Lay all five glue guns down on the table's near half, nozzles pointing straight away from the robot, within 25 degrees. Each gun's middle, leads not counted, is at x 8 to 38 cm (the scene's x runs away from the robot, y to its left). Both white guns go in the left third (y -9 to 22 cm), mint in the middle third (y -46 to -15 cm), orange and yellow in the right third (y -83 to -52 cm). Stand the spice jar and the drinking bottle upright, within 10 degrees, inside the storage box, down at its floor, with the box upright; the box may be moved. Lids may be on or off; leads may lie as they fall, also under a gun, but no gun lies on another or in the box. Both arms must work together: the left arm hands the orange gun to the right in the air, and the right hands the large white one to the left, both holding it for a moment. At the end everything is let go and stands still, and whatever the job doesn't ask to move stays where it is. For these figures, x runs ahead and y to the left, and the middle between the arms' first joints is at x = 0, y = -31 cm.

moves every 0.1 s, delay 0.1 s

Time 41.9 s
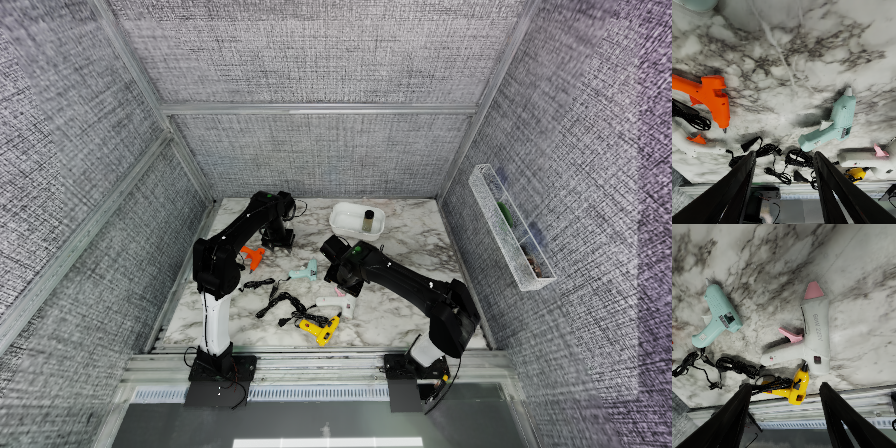C551 R500691334490599511588514454067 L440693375499600493599500485062

R492535444487513485500 L431506504505521498500
R502525465491510488500 L438515507506515498500
R508515480494508491500 L448521510508510498500
R510505492497506494500 L473513510508508498500
R510503494497504495500 L491501511509507498500
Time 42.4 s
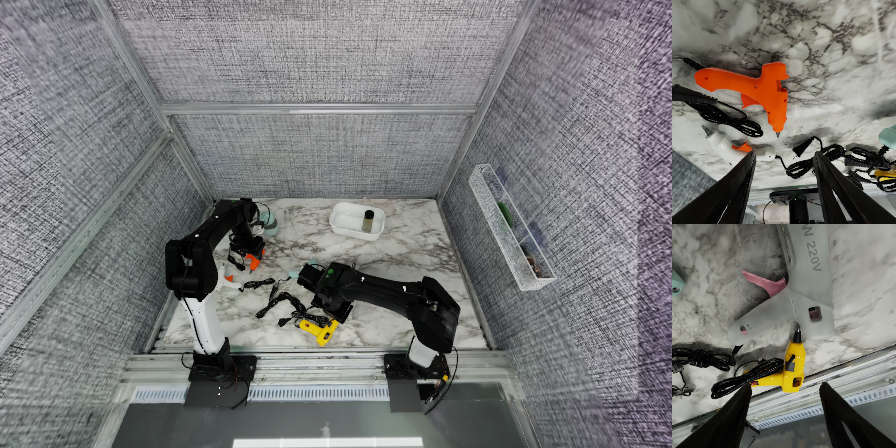C551 R495699321499600503585503447067 L413703373500599489597498476062

R511503495497503495500 L502490513510506498500
R511503495497503495500 L505489510508505498500
R510502494497502495500 L505489506507504498500
R509502495498501495500 L505489505506503498500
R507502496498500496500 L505490503505503498500
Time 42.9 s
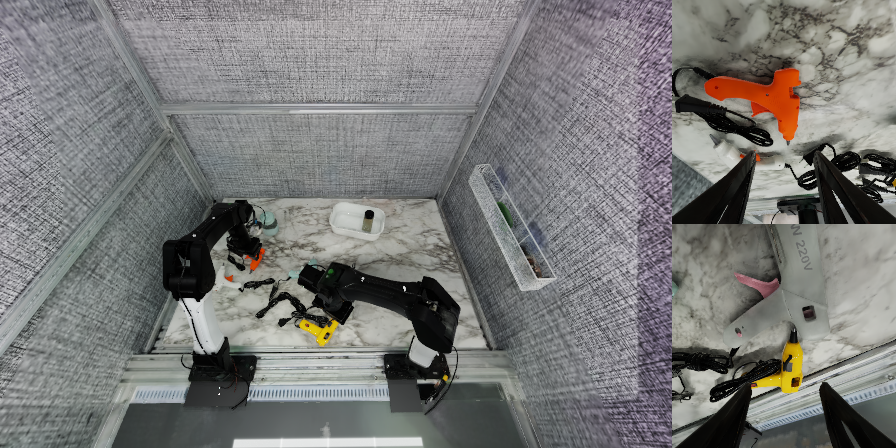C551 R497699320501600501583500444067 L413702375500600495596499472062

R504501498 L504493503503502499500
R502501500 L502498501
L502501500
hold
R498499501
